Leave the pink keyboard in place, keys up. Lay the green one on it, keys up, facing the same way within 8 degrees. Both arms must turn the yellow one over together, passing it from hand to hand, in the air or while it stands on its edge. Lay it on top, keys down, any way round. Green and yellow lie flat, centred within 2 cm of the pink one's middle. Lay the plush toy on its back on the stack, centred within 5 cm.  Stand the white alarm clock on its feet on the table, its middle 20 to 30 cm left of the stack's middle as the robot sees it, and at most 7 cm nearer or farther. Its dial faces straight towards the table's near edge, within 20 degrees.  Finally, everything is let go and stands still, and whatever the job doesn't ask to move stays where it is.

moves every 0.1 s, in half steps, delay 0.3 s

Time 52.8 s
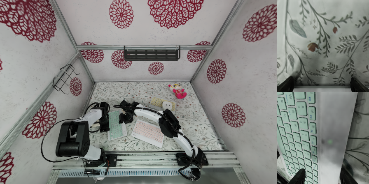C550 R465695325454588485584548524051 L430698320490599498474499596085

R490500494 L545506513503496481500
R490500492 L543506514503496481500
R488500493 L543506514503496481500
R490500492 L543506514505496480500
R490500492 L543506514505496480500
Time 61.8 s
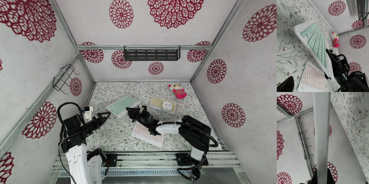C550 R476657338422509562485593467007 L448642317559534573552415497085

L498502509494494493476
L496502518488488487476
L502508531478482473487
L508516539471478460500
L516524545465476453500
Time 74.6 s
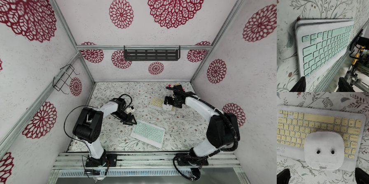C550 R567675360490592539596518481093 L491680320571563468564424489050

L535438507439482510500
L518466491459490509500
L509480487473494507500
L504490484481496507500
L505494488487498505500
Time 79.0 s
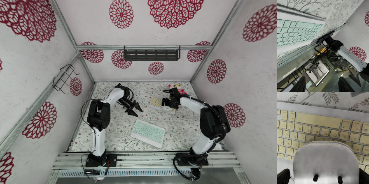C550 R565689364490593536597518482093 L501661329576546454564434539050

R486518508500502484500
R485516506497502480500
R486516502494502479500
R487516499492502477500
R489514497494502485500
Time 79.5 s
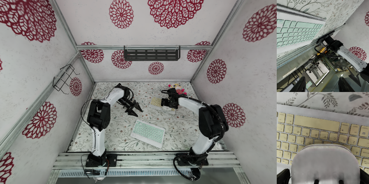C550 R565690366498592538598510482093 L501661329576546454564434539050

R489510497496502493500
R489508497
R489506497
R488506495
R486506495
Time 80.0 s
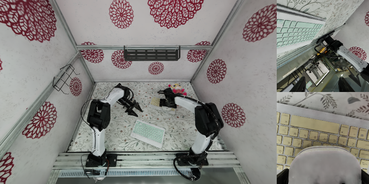C550 R565691366508593537598498482093 L501661329576546454564434539050

R489506497
R488506495
R488506495
R490506494
R488504495
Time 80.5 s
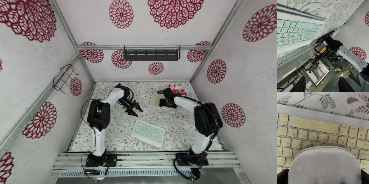C550 R565691366510593537598497481094 L501661329576546454564434539050

R490504494497498503477 L493500506495494505532
R490504494497498503477 L488500511490488509532
R490504494497498503483 L482498517488486509517
R492504494497498503483 L480498520488484509500
R492504494497498503483 L482498517489488507500
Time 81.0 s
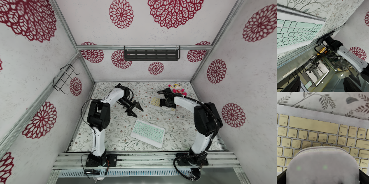C550 R565691366510592537598497480088 L501661329576546454564434540073

R492502494 L486500510491492506500
R492502494 L492500502493496504500
R494502493 L493500498493496504500
R496498491494496502490 L493500498493496504500
R499496488494496502490 L493500498495496503500
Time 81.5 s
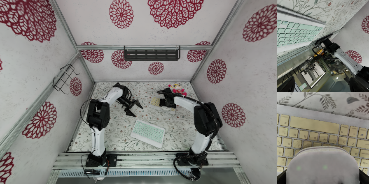C550 R564691366510593537598497480088 L499661332577547457564438545082

R503478481492498500490 L493500498495498503500
R510458475492498500490 L493500498
R509432471494494502490 L495500497
R510404477501492502490
R492392479509480512490
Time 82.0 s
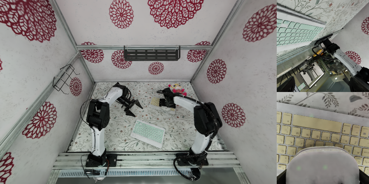C550 R563691366508593535598498481088 L499661332577548457564439547082

R476384488521468524490
R450398474526450537490
R434420455525436547490
R430442446523432548490
R428448455523432550490
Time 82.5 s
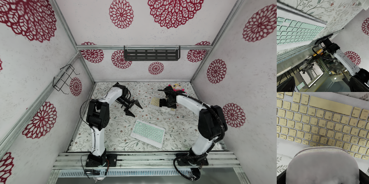C550 R556680358490595529599512495088 L498661332576548457564440548082

R426444463528434551490
R427440465530436552490
R426436463533436553490
R428436461533436555490
R427438459533436555490
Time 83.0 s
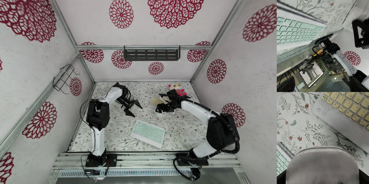C550 R543679344454587517587541527088 L498661332576548457564440548082

R429440457533436555490
R425444451532436558490
R429454448527436557490
R435466449522440554490
R440468452521444550490
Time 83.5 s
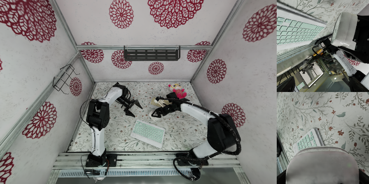C550 R529674334425566499554563556088 L498661332576548457564440548082

R453468469521458542490
R465464486521470532490
R482462503521484524490
R492464510521492515490
R499470511518496512490
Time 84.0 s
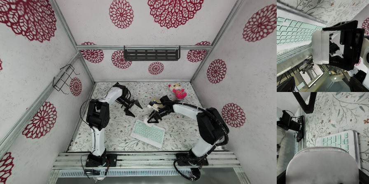C550 R516674323415544472515572567088 L498661332576548457564440548082

R501472512517498510490
R501472512517500508490
R501474512517500508490
R501476512514500507490
R501476512514500507490
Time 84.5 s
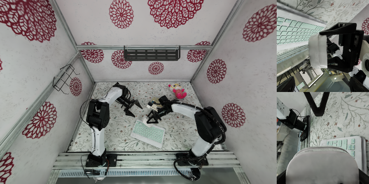C550 R514672322414540469508571570088 L498661332576548457564440548082

R500478508512500505490
R500484506507500504490
R501492504
hold
R502504501
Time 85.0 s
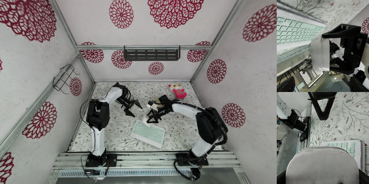C550 R514670322413540470505567574088 L498661332576548457564440548082

R502504501
R502504501
R502504501
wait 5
L513506501502498499500
L525512502504496499500
L547524490504496499500
L568528476505496497500
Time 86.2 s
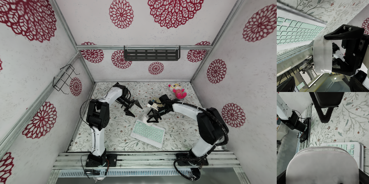C550 R514669323413539470504566575089 L498661332576548457564440548082

L572520469509498496500
L568502474512498491500
L549484491513498488500
L534480497512498489500
L521476503510498489500
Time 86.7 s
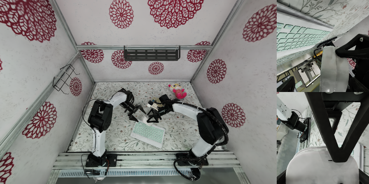C550 R514669323413539470504566575089 L506671325574549454567446551082

L515474500510498489500
L513470501510498489500
L510468499510500489500
L510468499510500489500
L510468497510502489500
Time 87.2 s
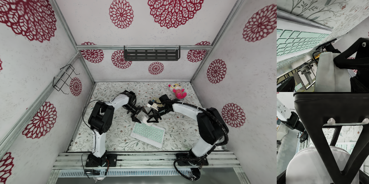C550 R514669323413539470504566575089 L510673325575550456567445551082

L510472497508502490500
L508482498504500493500
L504494499
hold
hold
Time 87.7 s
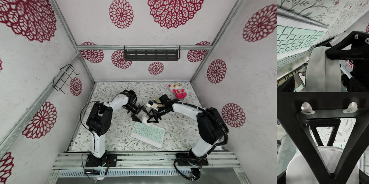C550 R514669323413539470505567575089 L511669325576549458564441549082

L498500501500500500460
L498500501499500502460
L498500501499500502460
L500500500498500501460
L501498502500500500461
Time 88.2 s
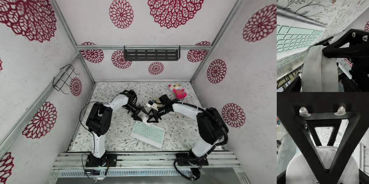C550 R514669323413539470505567574089 L512668324577548458564440548053

L501498502500500500462
L501498502500500500462
hold
R499502498499500498514
R501502496499500498507
R515498494498498499505
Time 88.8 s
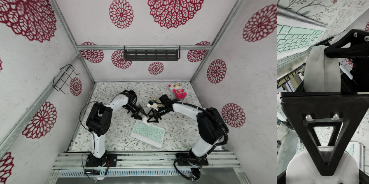C550 R514669323413539470504567574089 L511668324577548458564440549040

R529492492497496497500
R553478498
R573462512499496498500
R590464534494508493500 L491506498498498509490
R597474545488520487500 L482510496494494518490
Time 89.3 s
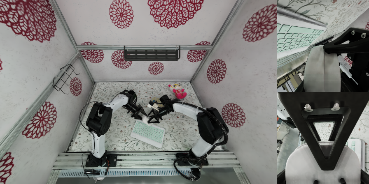C550 R516669322413539469505568573093 L511668324577548458564441549039

R620500555471546468500 L446516485489480544490
R640520567459568453500 L415520475482468567490
R647530571452580444500 L391516464482458579490
R643528564452582442500 L381518465483452583490
R636530560452582442500 L381524465483448583490
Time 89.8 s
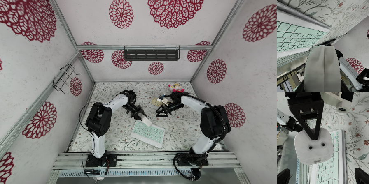C550 R535666333412543481522573565093 L509669323573554459568449553039

R636532562452582442500 L381530463484444583490
R640528567456584441500 L379532464488438580490
R643522574458584441500 L377528464492436579490
R627522568464572449500 L375526466495432576490
R613524559468562457500 L376524468499430575490
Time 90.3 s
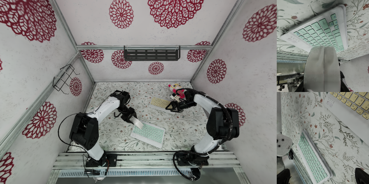C550 R562672344426567505567573515093 L490669317554580472564483574039

R578518535478540471500 L373526467503426574490
R551508522488524478500 L372524468509424572490
R532500510494512485500 L383526471512430563490
R523496508499508488500 L394528476515436556490
R519496509499506490500 L422538485511454543490
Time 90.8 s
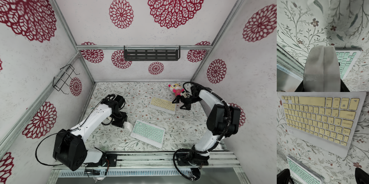C550 R581676355448584514580554475093 L471670310527596489533502594039

R519496508500504492500 L443546494510470530490
R517496508502502491500 L463554499506484521490
R517496508502502491500 L474556503506490515490
R515496509502502493500 L481548505505494513490
R512498505 L483540506505496511490
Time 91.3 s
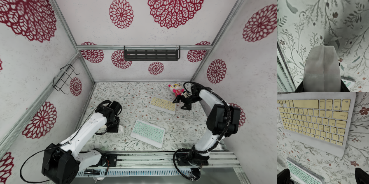C550 R582676356450586514580551470093 L458675305506600498503502600039

R507500502 L484534508505498511490
L483534506505498511490
L482534503503498512490
L482534501501498512490
L481530499499498513490
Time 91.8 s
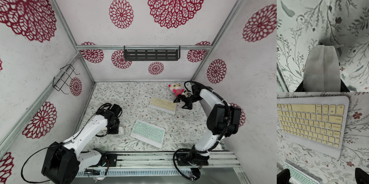C550 R584675357453587515582549470093 L457681305505600500500500600039

L481530499499498513490
L481530499499498513490
L481530499499498513490
L481530499499498513490
L481530499499498513490
L481530499499498513490
L481530499499498513490
L481530499499498513490
L481530499499500513490
R497498503500502500460 L481528497499500513537
R493498506500504500460 L480524495497500513537
R491498506500504500477 L478516493497500513531
R491500506 L481496492497500511500
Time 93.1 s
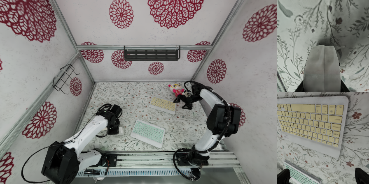C550 R584675357454587515582549470084 L457682305505600500500500600041

R494500508 L483472490497500511500
R495500505 L482454488497500511500
R495500505 L487430497500500508500
R495500505 L490416501502498508500
R495500505 L513426526508500506500
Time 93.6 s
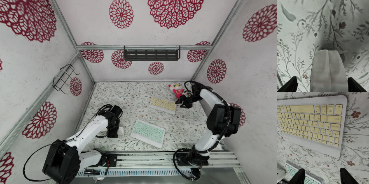C550 R584675357454587515581549467051 L456683304503600498500502600075

R495500505 L534442549514504505500
R495500503 L562476577516510504500
R497500503 L579500597516512506500
L606514627524514504500
L624516649532516502500
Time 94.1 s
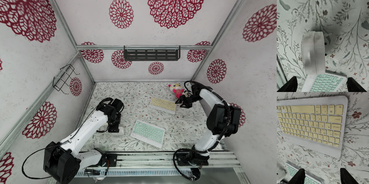C550 R584675357454587515581549467051 L461670311505600504503496600075

L624514656535516499500
L618510651535514499500
L607508641533514500500
L606508638533516500500
L605512634532518502500
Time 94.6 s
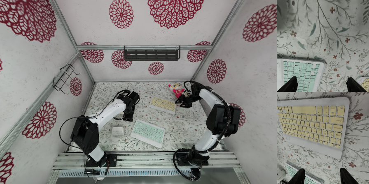C550 R583675357454587516581549468051 L485674334506599514515486598075

L604516630530520503500
L598516623526518506500
L592516614524518506500
L569510589522514505500
L548510564516510506500
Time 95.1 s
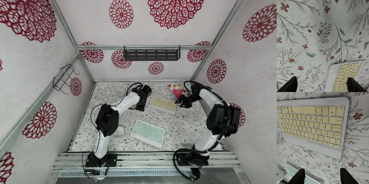C550 R583675357454587516581549468051 L508677360511595528523470592075

L517508533510504508500
L503506520506502509500
L492506508504502509500
L494506508504502509500
L494506508504500507500
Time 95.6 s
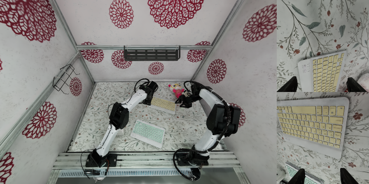C550 R584675357454587516581549468051 L522679374516592537528460587075

L494506508504500507500
L496506507504500507500
L497506505
L499504502
hold
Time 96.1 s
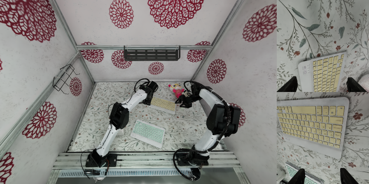C550 R584675357454587516581549468051 L521679375514592537529460587075

hold
hold
R499508504502500499500 L506506507499500498460
R500518508504498499500 L507512513499500498460
R498544509 L514532523501500498460
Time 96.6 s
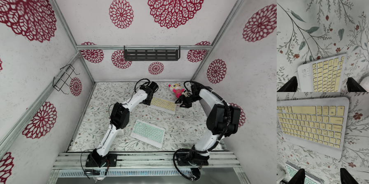C550 R583675357454587516581549468051 L521680375512592538531460586075

R498570507 L518550530501500498464
R498580501 L515558525501500498474
R500572500 L509556518
R501554502 L503544510
R501544504502500499500 L498540507
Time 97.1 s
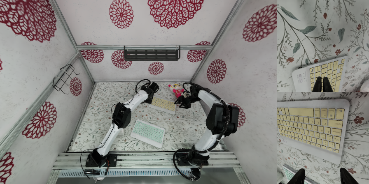C550 R583681358454587516581549469051 L523685378512591538531460586002

R501538504 L500528506501500498500
R501536502 L500516508
R501532498 L503508510
R501530496 L500516506
R500530494 L497524503
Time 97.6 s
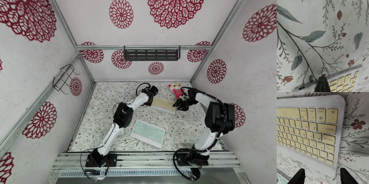C550 R583690358454587516582549469051 L524695379512592538532461586000

R500530494 L494530500
R500528494 L494524500
R500524494 L494520502
R500518492 L495512503
R500516492 L496510501
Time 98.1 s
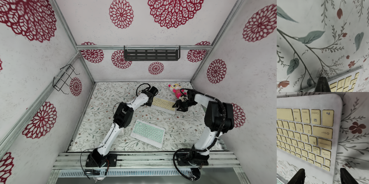C550 R583693358454587517582549469051 L524697379513591539531459586000

R500514492 L498508501
R500514492 L498510499
R500512492 L496510499
R500510494 L498510499
R501508496 L497508495
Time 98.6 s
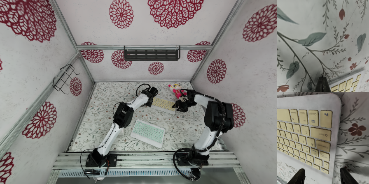C550 R583694358454587517582549469051 L524698379512591539531459586000

R499504498 L497508490
R499504498 L496510491
R499504498 L496508491494500502500
R499504498 L496508491494500502500
R499504498 L496508491494500502500
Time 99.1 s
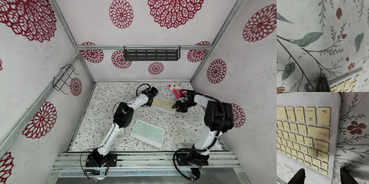C550 R583695357454587516581549469051 L524698380513590541531457585000

R499504498 L497508490
R499504498 L498508492
R499504498 L498506494
R499504498 L497506495
R499504498 L497506495
R499502498 L500506494
R499500498 L502506493
L510504489
L516504490
L522502488
L532502488
L541504483
L547504482
L551506482
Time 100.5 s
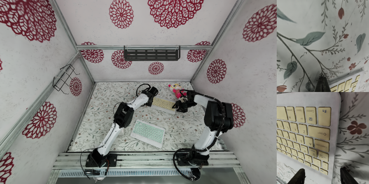C550 R583695357454587516581549469051 L524698380513591539530459586000

L553508482
L560514478
L571518473500504494500
L575520472500506492500
L579520471499508488500
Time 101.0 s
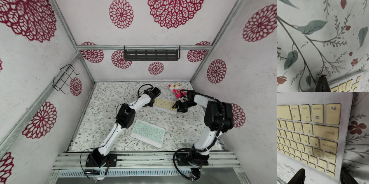C550 R583695357454587516582549469051 L527698379508592539530460587000

L579520471500510485500
L579520471500510484500
L579520471500512484500
L579520471499512482500
L579520471497512482500
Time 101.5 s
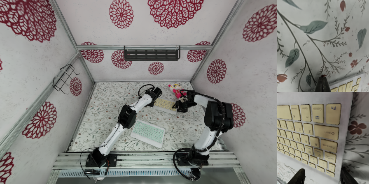C550 R583695357454587516582549469051 L527698379503592540529461587000

L579522471497512482500
L579520471497514482500
L579520471499514482500
L579520471499514482500
R488492503500500508500 L570526475499514482500
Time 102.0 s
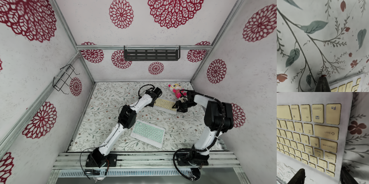C550 R583695357454587516582549469051 L526698379502592540529461587000

R477482506502500514500 L560530478497514482500
R458470513506500523500 L560528478497514482500
R441456520511500532500 L562528477497514482500
R443444519513500542500 L562530477495514483500
R446432516518498551500 L562528477496514485500
R446418516522494558500 L562528476494514485500
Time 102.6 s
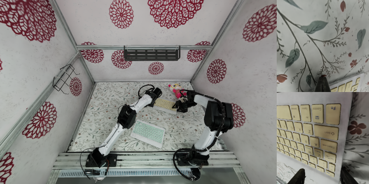C550 R583695358454587516581549468051 L526698379503591541528459587000

R448408516524494562500 L562528476494514485500
R448400516529492563500 L562528476494514485500
R448394516531490562500 L562528476494514485500
R450388513531488564500 L562528476494514485500
R450384513533488564500 L562528476494514485500
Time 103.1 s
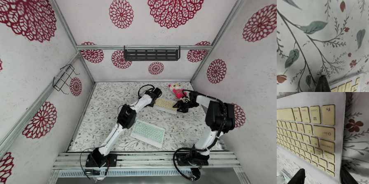C550 R583693358444580520572559465051 L526698379503591542528459587000

R454382512533490562500 L562528476494514485500
R468386511532492558500 L562528476494514485500
R472402511526494545500 L560528476495514487500
R474416513522496536500 L556528475495512487500
R477430514519498526500 L554528476495512489500
